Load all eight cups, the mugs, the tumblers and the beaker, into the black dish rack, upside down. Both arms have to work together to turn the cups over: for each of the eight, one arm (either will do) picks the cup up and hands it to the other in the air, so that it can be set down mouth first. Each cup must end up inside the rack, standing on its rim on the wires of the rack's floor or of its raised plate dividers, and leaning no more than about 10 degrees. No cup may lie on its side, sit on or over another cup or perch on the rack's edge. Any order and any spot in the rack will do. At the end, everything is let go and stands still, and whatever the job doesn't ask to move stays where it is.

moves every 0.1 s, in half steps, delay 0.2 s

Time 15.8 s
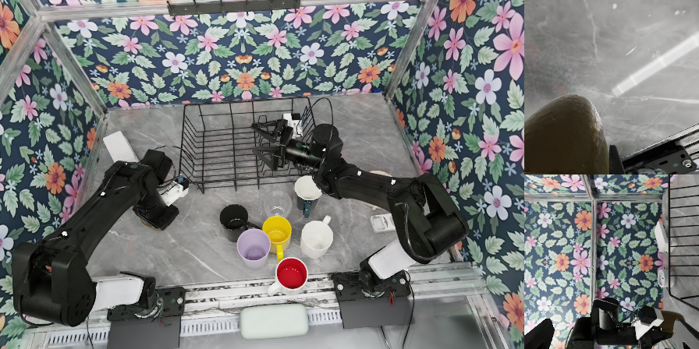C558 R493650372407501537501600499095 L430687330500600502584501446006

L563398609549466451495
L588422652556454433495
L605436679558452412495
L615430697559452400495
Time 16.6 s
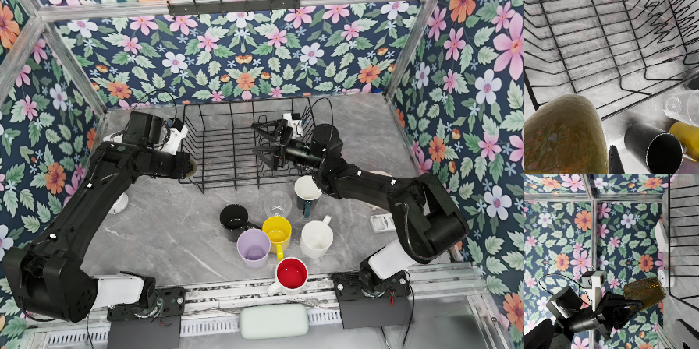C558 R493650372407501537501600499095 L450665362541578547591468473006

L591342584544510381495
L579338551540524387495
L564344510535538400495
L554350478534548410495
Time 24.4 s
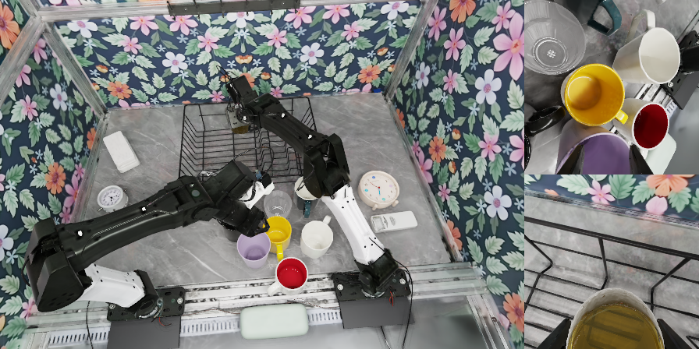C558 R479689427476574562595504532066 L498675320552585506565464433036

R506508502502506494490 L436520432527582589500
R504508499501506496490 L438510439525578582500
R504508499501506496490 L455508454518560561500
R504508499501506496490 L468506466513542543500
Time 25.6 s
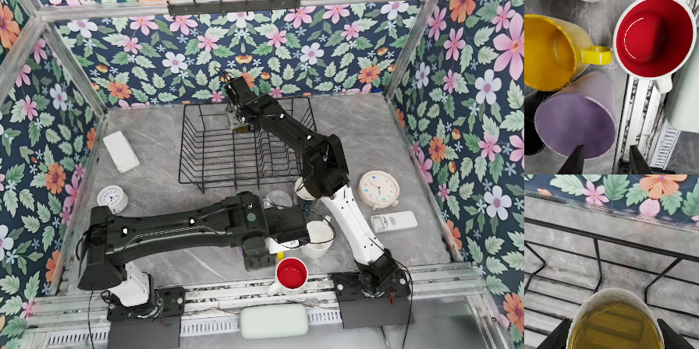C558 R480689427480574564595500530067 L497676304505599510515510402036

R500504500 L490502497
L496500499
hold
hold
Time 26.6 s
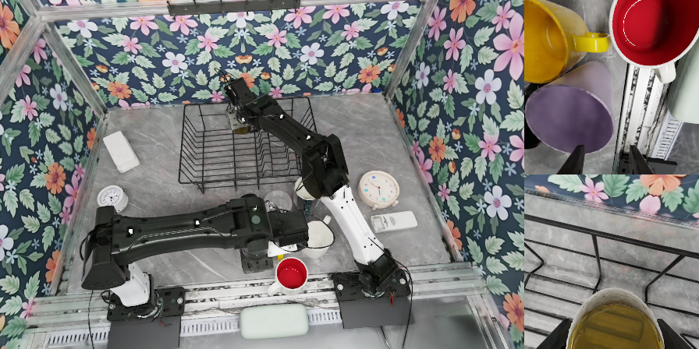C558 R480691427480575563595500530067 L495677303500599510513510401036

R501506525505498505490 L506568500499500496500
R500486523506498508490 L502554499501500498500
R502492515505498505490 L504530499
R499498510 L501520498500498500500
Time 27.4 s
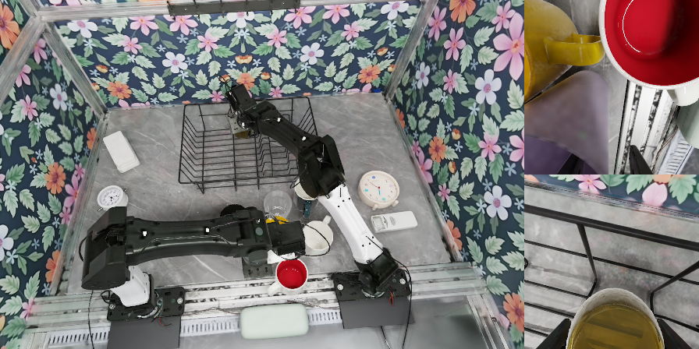C558 R480698430480575564595500530067 L494689303500599510513510401036

R504500499 L498512499
R504500499 L498512499
R504500499 L498510499
R504500499 L500506500
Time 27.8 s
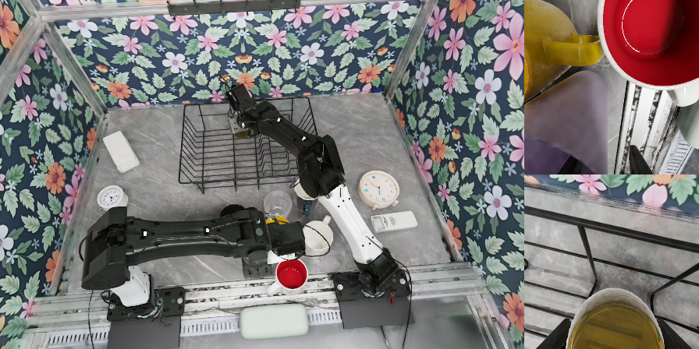C558 R480698430480575564595500530067 L494690303499599510513510401036

hold
hold
hold
hold
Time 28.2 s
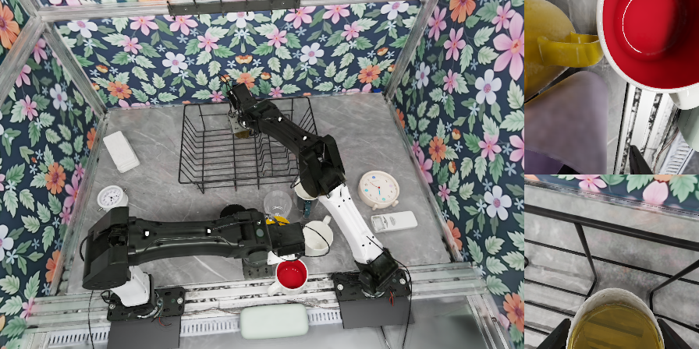C558 R480698430480576562595501530067 L494691303499599510513510401036

hold
R499500502502500501518 L498500499500500500464
R499500502502500501518 L498500499500500500464
R500500500502500501516 L498500499500500500486
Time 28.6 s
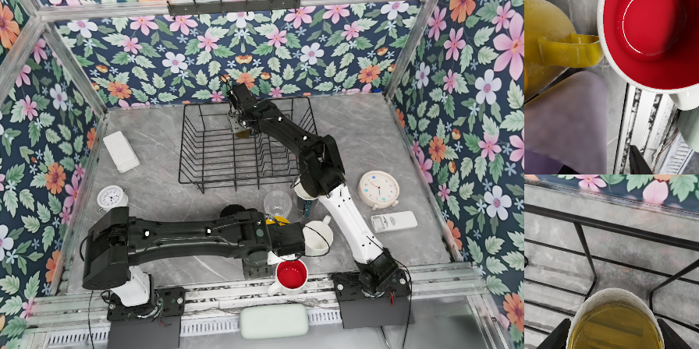C558 R480698430480576562595501530067 L494691303499599510514510401025

hold
hold
hold
R497490503
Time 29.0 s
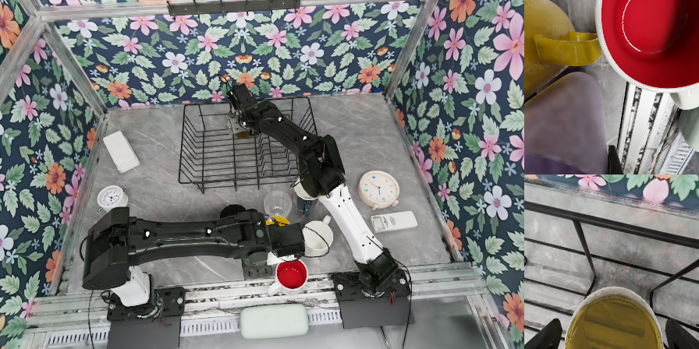C558 R481699430480576562595501530083 L494691303499599510513510401005

R497488503
R499488502 L489492495499500502496
R499488502 L480488490499500504496
R499490502 L464468481
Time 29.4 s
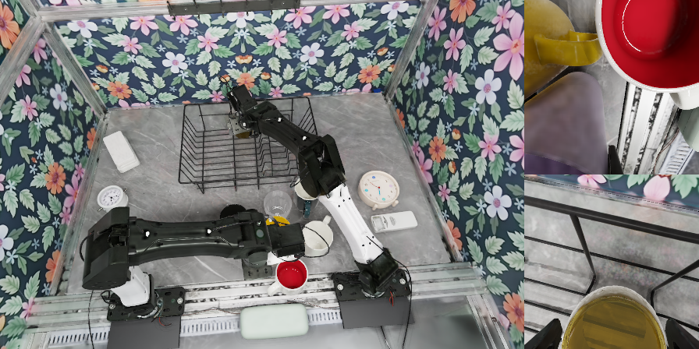C558 R481700430480576562595501530083 L494691303499599510514510401005

R500490500 L449448475
R500492500 L453404476502500494496
R500492500 L457374482504500487496
R500492500 L484344491506498471496
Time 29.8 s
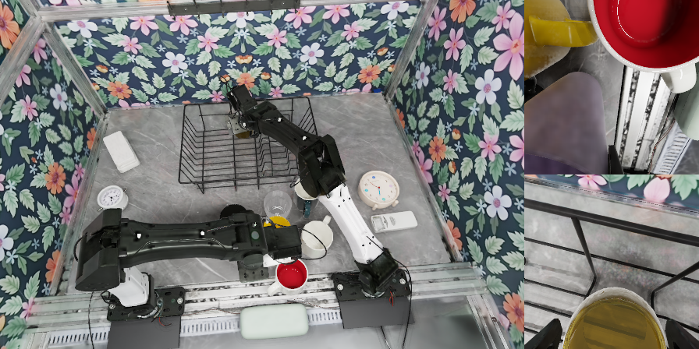C558 R480700430480576562595501530083 L491687301498599510513510401005

R500492500 L505328497508496457496
R500492500 L533342507502484440496
R500492500 L556364516493474427496
R502480492 L575406538478458415496
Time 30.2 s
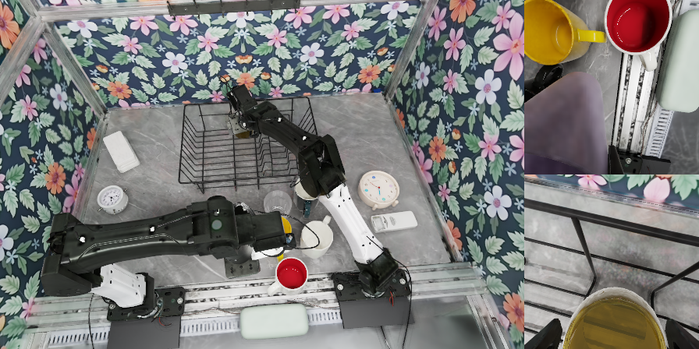C558 R480700430480576562595501530083 L490664299517598513516511402005

R507468483 L595428560468448401496
R511440462501502502500 L590438579463446394496
R515410446502502507500 L586430587464448386496
R509376444506504524500 L571410595470458379496
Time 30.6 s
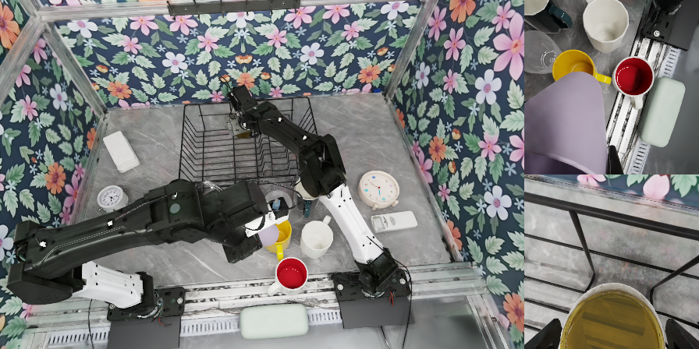C558 R482700428480577561595500530083 L496655306546588514540493409005

R494358446509508542500 L559388600475464375496
R484358454506510574500 L543368612487474376496
R480364459501512598500 L531358619499484377496
R492372454492508616500 L504358619513492387496
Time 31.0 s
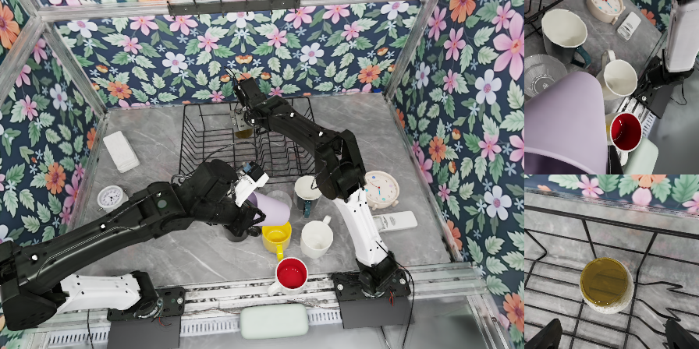C558 R486683420475574563596508528083 L498656322575564519556455431005

R505368452487506625500 L477358610523498396496
R521364431483498626500 L452374588531504413496
R526358408483490626500 L434394571535506427496
R530368378483480618500 L441422541531508449496
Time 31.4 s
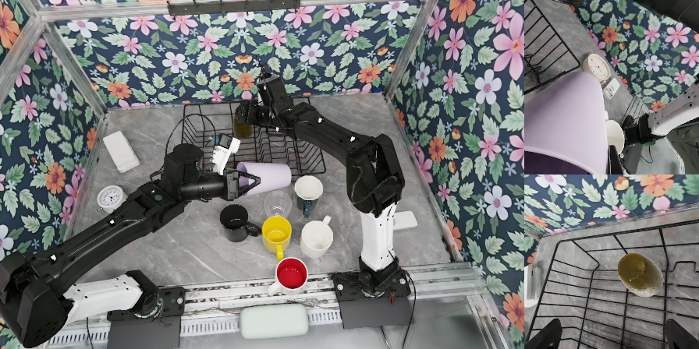C558 R490667411448558563582554518083 L494651343590529533543429444005

R535380360483472612500 L452440522527506464496
R541404347481464596500 L479446500525508478496
R543424340482460586500 L494454492523508486496
R541452341482458570500 L500456492523508492496
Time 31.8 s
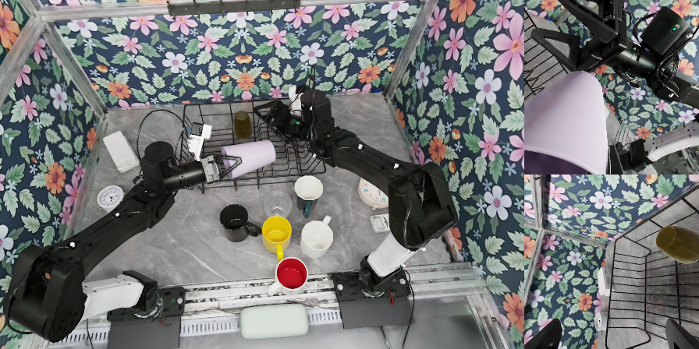C558 R500653392424529558542590510083 L484650354592509539531421446005

R540476343482458557500 L499460496521506491496
R529496382485468539500 L499460496521506493496
R521510417485478523500 L499460498523504494496
R506506456492486512500 L497460495523504494496
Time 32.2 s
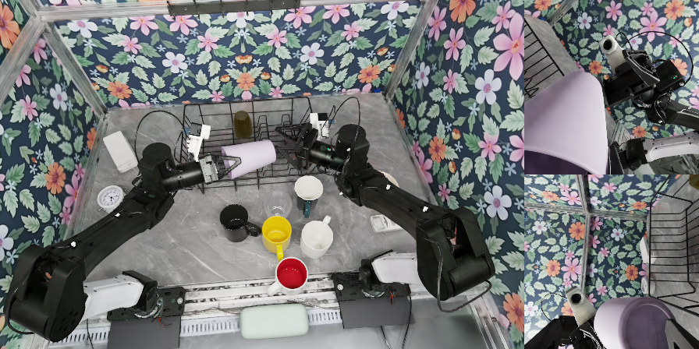C558 R510649368411507545509600503083 L484649353593507537528421446005

R502504480494490507500 L497460497523504494496
R498502491497492503500 L499462498521504493496
R497506495498494501500 L499466496520504495496
R497506497 L501472496516502496496
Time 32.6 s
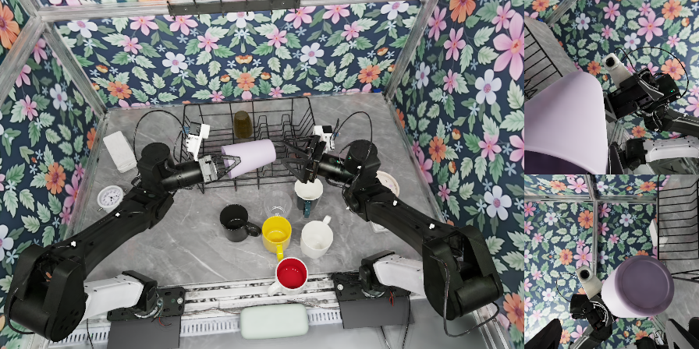C558 R512649361408502539501600499083 L484648353593505537527422444005

R497506497 L501480498511500497496
R496508499 L500486500507500498496
R498510499 L500492500
R499510502 L500494500
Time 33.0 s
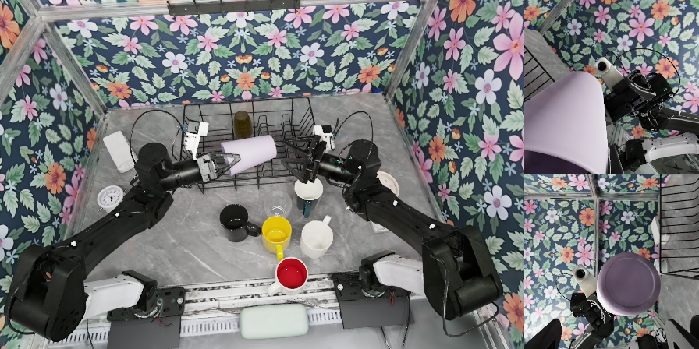C558 R512649360407501538500600499083 L484645353593501535525425438005

R499510502
R499506502
hold
hold
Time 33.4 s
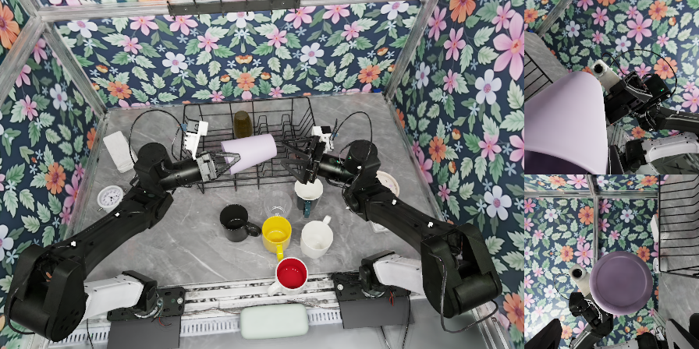C558 R512650360407501537501600498083 L484644353594501535524426437005

hold
hold
hold
hold
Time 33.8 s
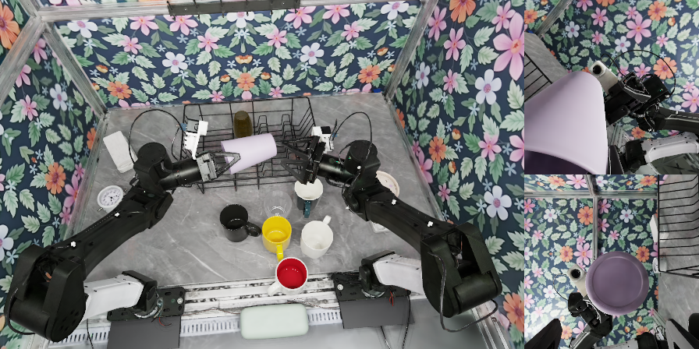C558 R512650360407501537501600498083 L484644353594500535524426437005

L499504502
L499504502
R492496508503502503513 L499504502
R481490515506504508513
R466494526504504507507 L499504502
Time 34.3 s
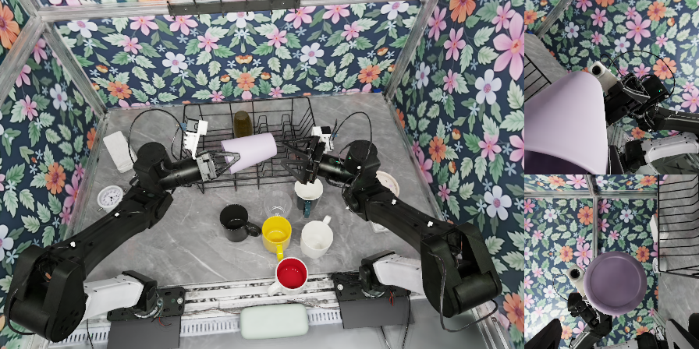C558 R512650360407501537501600498086 L484644353594500535524426437005

R452492530502506507500 L499504502
R446486530503506505500
R443472534507506506500
R452464530509504505500
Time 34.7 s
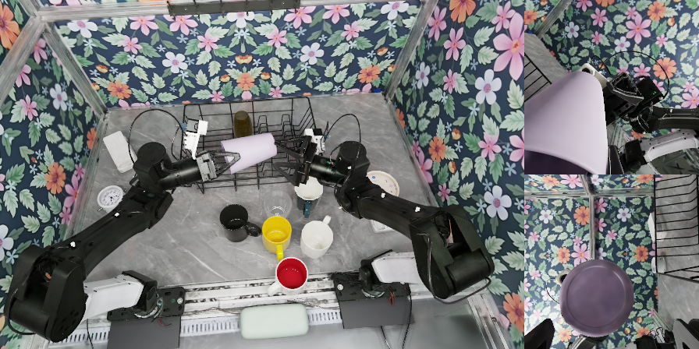C558 R506654362407502536500600495095 L484644353594500535524426437005

R460468524507504504500
R478470519507504504500
R488474513507504504500
R494476513507504504500
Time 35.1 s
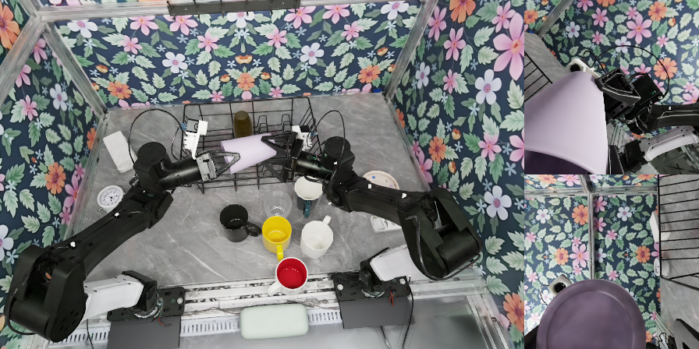C558 R498654365406502535500600495095 L484644353593500536524426437005

R495474511507504504500
R495474511507504504500
R495474511507504504500
R495478509505504504500
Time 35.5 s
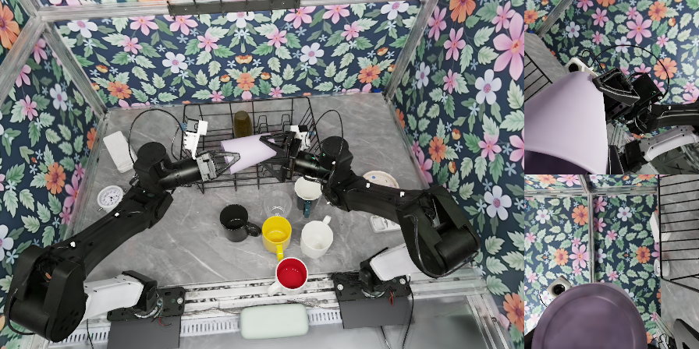C558 R498654365406502535500600495095 L484644353593500536524426437005

R496486505
R498494501
hold
hold
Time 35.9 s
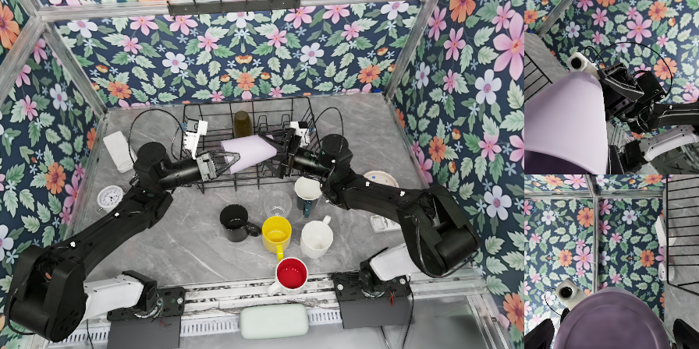C558 R497651367407499537498600498095 L484644353593500536524426437005

hold
hold
R501500498500498500460
R501500498500498500460
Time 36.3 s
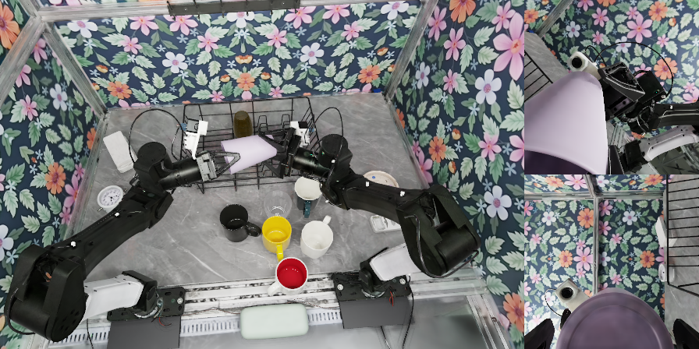C558 R497651367407499537498600498095 L484644353593501536524426437005

R501500498500498500460
R501498498500498500460
R501498498500498500460
R501498498500498500460
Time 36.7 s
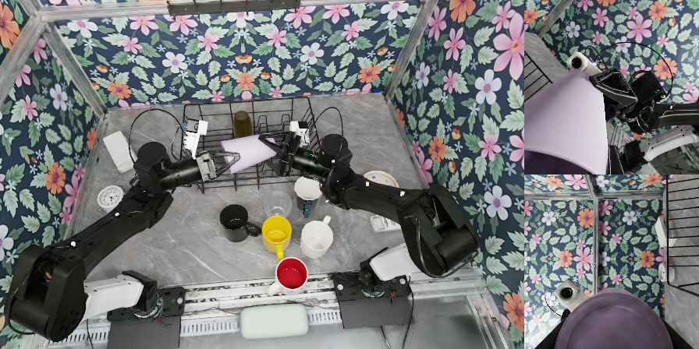C558 R497651367407499537498600498068 L484644353593500536524426437005

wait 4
L501502498498500499540
R499500496 L501502496498500501540
R505500497500498500490 L492504492498502501532
R510500501500498500490 L483504485498506501507
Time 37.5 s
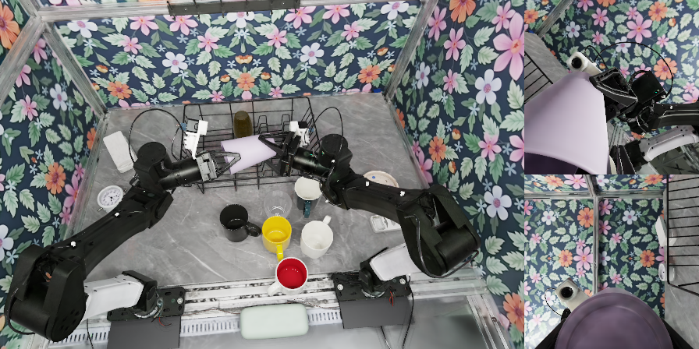C558 R497651366407499537498600498068 L484644353593500536524426437030

R524508509499498498490 L463508475495506503500
R539512517499502496490 L448514464493506504500
R541524547501512482490 L431530472491498510500
R534536570504520470490 L423550487489490518500
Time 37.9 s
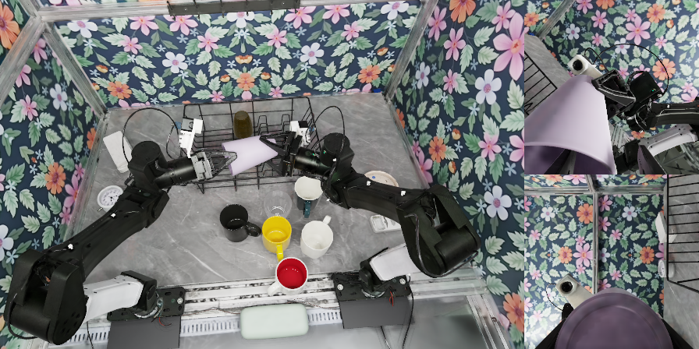C558 R499651367406500535499600498068 L480642353593499536524427436050

R518544611515526446490 L411564521490474535500
R509558646523534425490 L402574547491462547500
R508572662528532402490 L385570553494456565500
R516584656530530386490 L372566547497454576500
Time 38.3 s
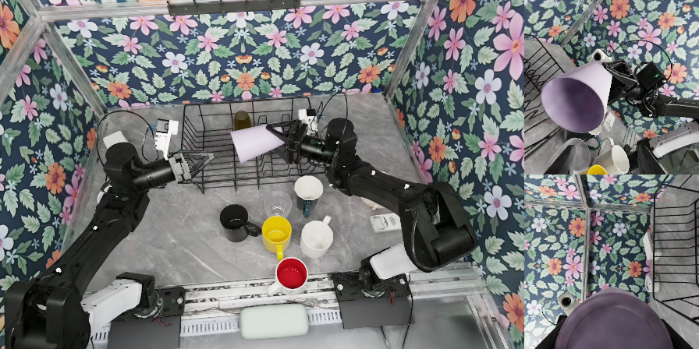C558 R502651379410509543512599504068 L465644355588506546537430439050

R529592633530516373490 L362570519490462587500
R539596611526506364490 L358580493480470592500
R550598581519492360490 L361580455470482593500
R555594555513482358490 L368578423461492593500
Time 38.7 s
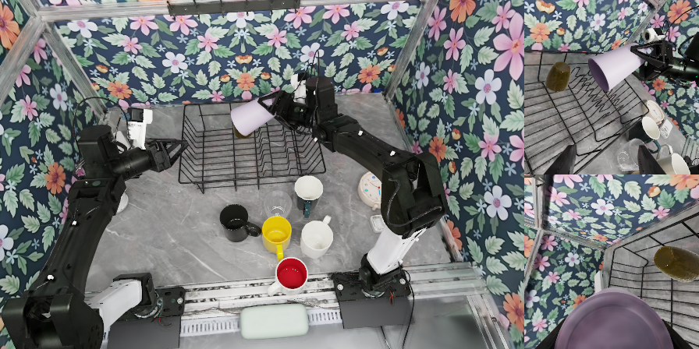C558 R502653406428537559556581518068 L444644364566530569573452451050

R559582533508474367490 L385566399457502586500
R559570521506468377490 L400552384455510577500
R544550514503474407490 L429534407465510557500
R525532513505482437490 L452518434476508539500
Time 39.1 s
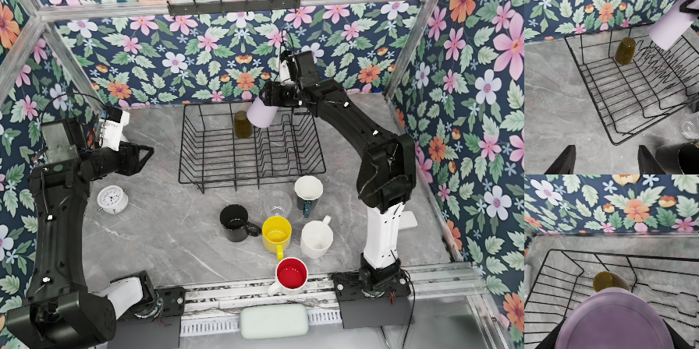C558 R506658420455564562589532531068 L422645359538559571592486463050

R516530502501490461490 L483522458482510520500
R511528497496494476490 L496524470483508508500
R510528494496498484490 L505526476485506502500
R507528496495500488490 L506524479486504498500
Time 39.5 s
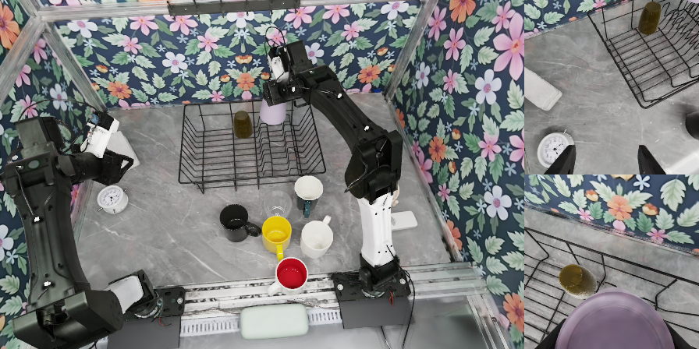C558 R508659423468571562591505541068 L413644352525570567592504462050

R507526496494502490490 L507520481488502497500
R507526496494502490490 L507518483488502497500
R505524497496502493490 L506516485490500497500
R501518498497500495490 L505512491492500498500
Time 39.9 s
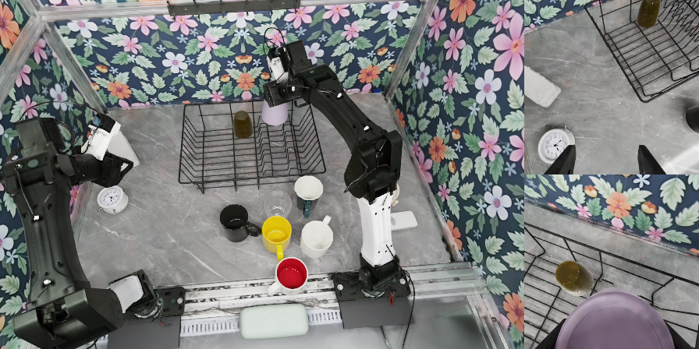C558 R509660423470572562591502542068 L413645351525572565592504460050

R501512498 L504510495
R499510498 L503506497
R501508498 L502504499
R501508498 L502504501
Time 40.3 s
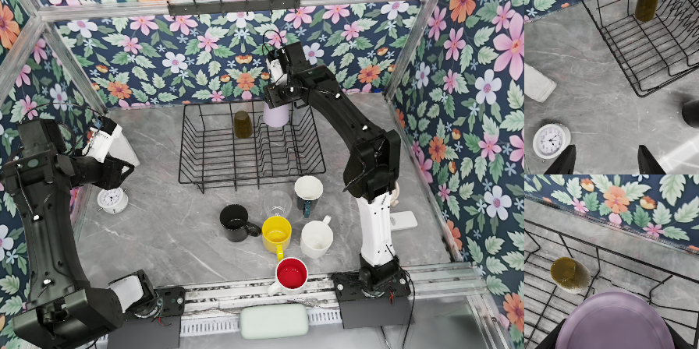C558 R510662423471574561591500542068 L413646349526574563592502460050

R501508498
R501506498
hold
R498496501
